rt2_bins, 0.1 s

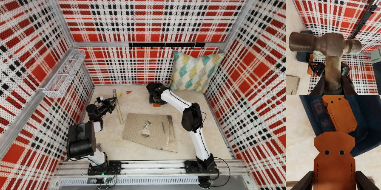R 461 -55 113, 43 -12 -89, -10 -99 8, 64. L 391 257 222, 76 -65 2, 4 7 100, 21. Camera -123 75 884, 64 -1 -76, -1 -100 1

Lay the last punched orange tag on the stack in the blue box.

0 141 121 126 129 126 138 82 128 128 128 128 128 128 255
